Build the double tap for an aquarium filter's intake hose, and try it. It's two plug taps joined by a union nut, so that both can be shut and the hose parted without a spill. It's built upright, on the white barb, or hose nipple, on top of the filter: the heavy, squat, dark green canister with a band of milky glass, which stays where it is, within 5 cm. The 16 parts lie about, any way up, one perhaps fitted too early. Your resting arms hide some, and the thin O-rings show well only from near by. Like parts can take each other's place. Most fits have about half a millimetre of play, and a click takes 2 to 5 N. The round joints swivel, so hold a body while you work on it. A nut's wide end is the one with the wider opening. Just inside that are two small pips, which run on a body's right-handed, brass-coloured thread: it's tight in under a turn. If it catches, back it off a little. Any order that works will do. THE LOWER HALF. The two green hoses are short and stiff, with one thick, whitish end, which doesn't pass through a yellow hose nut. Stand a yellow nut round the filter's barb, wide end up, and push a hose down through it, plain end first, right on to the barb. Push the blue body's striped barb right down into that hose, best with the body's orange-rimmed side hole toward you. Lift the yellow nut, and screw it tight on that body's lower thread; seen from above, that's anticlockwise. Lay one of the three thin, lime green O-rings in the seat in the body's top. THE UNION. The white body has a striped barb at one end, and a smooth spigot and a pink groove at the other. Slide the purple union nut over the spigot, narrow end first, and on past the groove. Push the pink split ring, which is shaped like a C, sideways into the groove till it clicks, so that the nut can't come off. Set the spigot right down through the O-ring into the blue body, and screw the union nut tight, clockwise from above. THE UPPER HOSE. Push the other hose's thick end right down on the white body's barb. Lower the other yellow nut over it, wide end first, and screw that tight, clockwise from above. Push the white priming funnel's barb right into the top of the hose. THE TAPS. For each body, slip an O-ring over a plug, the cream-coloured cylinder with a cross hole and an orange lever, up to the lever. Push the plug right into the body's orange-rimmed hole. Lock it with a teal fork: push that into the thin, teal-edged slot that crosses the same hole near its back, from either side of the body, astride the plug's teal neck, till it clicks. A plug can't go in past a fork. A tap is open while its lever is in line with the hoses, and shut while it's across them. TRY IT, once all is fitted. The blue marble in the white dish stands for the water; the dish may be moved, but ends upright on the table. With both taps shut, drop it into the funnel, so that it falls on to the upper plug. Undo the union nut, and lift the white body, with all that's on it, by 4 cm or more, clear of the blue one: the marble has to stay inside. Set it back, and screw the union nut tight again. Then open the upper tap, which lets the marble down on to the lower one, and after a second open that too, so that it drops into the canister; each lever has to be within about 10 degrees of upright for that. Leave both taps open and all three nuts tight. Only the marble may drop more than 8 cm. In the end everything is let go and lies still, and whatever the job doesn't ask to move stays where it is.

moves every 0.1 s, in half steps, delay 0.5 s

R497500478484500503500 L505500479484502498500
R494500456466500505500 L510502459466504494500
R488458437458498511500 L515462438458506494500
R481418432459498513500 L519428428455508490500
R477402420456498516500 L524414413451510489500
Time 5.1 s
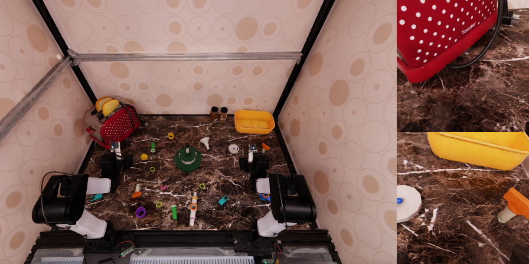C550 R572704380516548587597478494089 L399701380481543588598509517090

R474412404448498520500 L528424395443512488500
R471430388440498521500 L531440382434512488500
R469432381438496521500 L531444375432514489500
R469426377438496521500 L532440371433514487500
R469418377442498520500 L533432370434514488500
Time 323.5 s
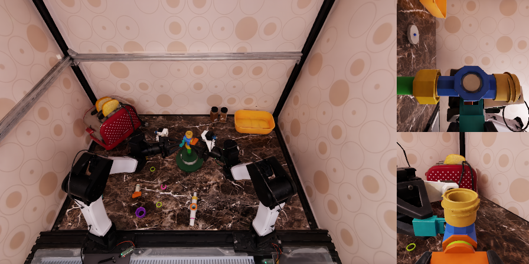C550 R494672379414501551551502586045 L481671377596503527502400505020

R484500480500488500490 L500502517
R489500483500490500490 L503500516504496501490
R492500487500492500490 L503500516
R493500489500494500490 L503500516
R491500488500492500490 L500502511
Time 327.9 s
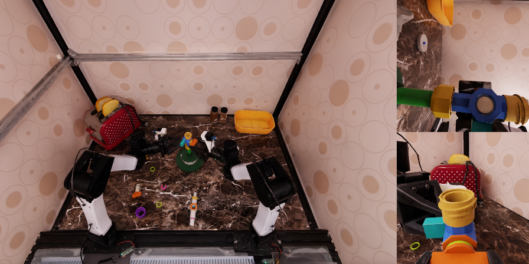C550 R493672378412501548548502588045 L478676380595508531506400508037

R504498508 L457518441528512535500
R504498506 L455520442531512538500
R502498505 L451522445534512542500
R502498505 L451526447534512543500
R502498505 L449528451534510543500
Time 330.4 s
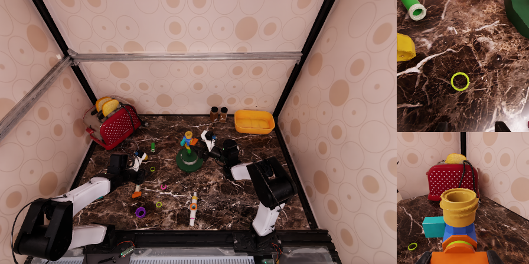C550 R494672379413501550550502587045 L435706357537575554590486458039

L519494513512506496500
L521498512510506495500
L522500510510508495500
L520494509511506493500
L518488508511506493500
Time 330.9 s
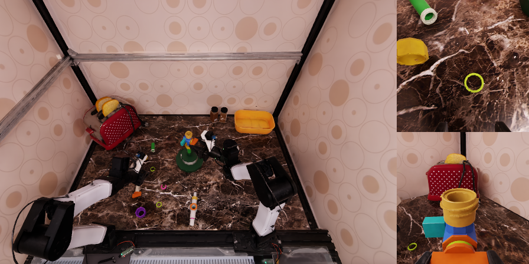C550 R494672379413501550550502586045 L433708359529574560590500456039

L516482508511506493500
L516482508511506493500
L516484508511506493500
L516484508511506493500
L515486505509506493500
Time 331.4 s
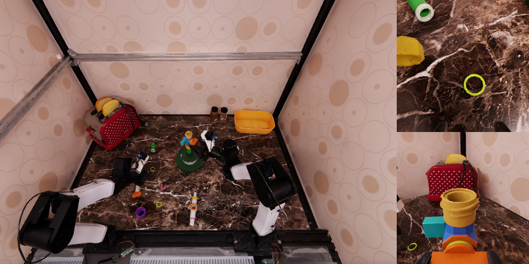C550 R494672379413501550550502586045 L434710360529575560590501456039

L514488503506506494500
L510490501504504495500
L506492500
L503494499
L501496498
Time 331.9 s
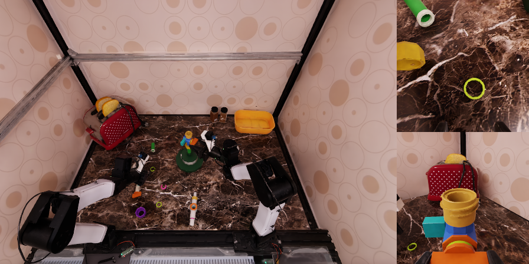C550 R494672379413501550550502586045 L434710360529573561589501455039

hold
hold
hold
hold
L504506518504498499500
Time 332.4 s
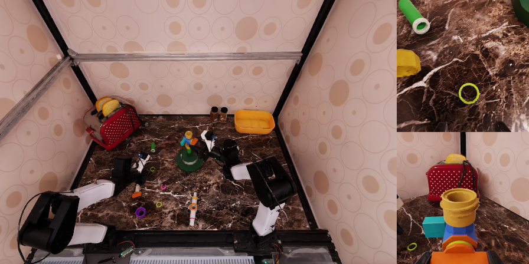C550 R494672379413501550550502586045 L436708361533571562589500454039

L509512535507496498500
L509512535507496498500
L510520533
L508514532504496499500
L508516532
L505514529
L505508529503496499500
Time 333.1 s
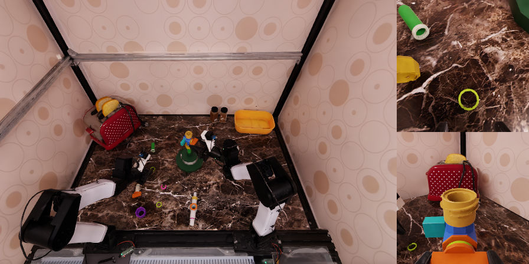C550 R494672379413501550550502586045 L437709362533570563588500453039

L505504529
L505506529502496501500
L506508525
L504506525
L501502522
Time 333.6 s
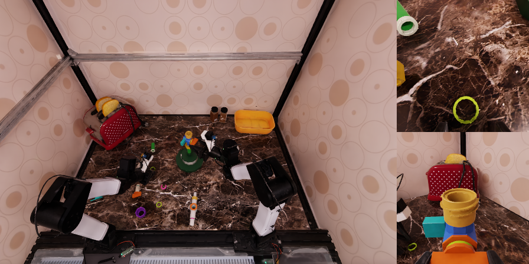C550 R494672379413501550550502586045 L439715364534571562588500452039

L498502518
L498502516
L497502516
L497502514
L498502512
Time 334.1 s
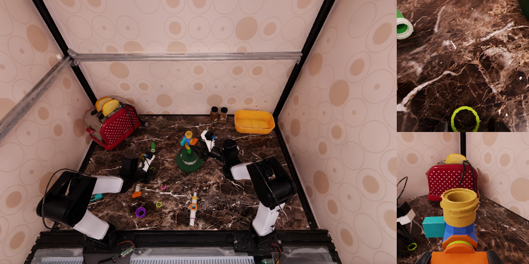C550 R494672379413501550550502586045 L440716366534570562588500452039

L498502506
hold
hold
hold
L501502498497500501481
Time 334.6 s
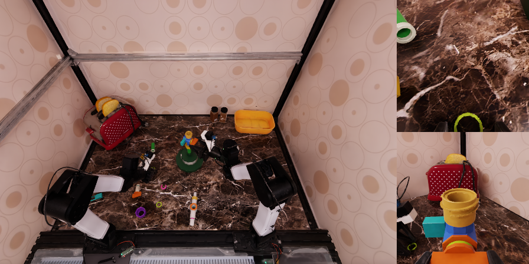C550 R494672379413501550550502586045 L440716368534570563588500453039

L501502498497500501481
L501502498498502499490
hold
hold
L501502496
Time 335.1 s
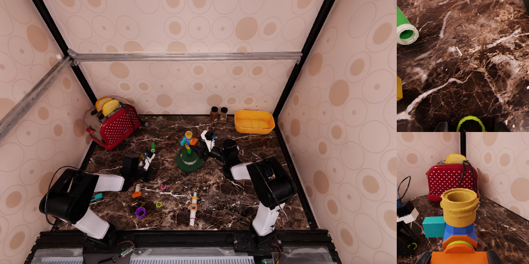C550 R494672379413501550550502586045 L440716368533570563589500454035

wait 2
L498484482489500502500
L496466469479500505500
L509426474481500506500
L524390487488500504500
L542376496494504504500
L546378495494504504500
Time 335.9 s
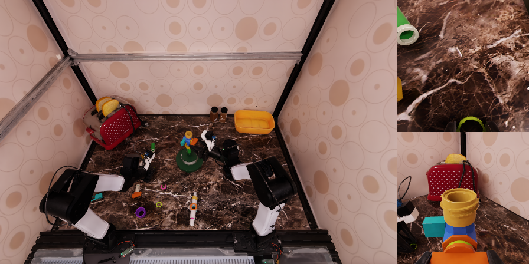C550 R494672379413501550550502586045 L440716368533571563589500454024

L548388491492504506500
L549388492492504506500
L554388496494504506500
L558390499495504507500
L567406502493506508500
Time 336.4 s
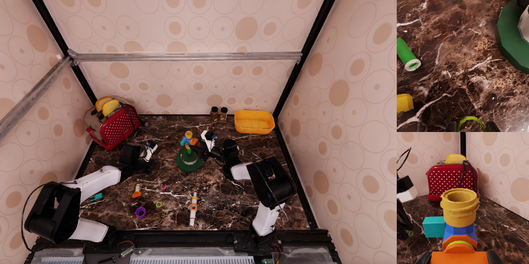C550 R494672379413501550550502586045 L446697369535573559587499450024

L571418504492508510500
L581426509495510507500
L590428516499510504500
L566456517499506502500
L538482513
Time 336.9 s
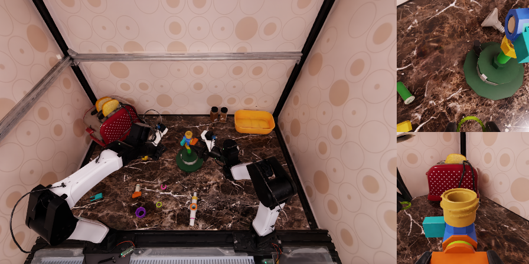C550 R494672379413501550550502586045 L462670372541572556582499443024

L512504508
L509502510501496504500
L512494515
L514490513504498499500
L514490513
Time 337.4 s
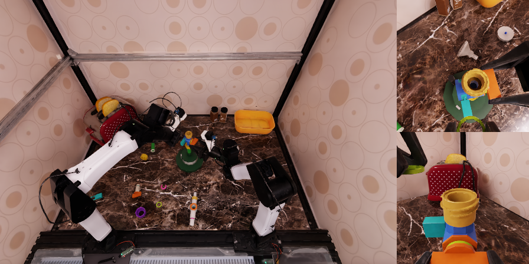C550 R494672379413501550550502586045 L481654376546572552576499435024

L514490513504498499500
L509492510
L506492506
L501492504
L500492506
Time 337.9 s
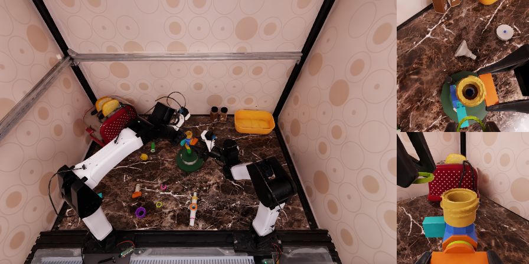C550 R494672379413501550550502586045 L484655377545573551576499434024

L502492505
L502492507
L501492504
L501494504
L501496504
L501496503
L501498503
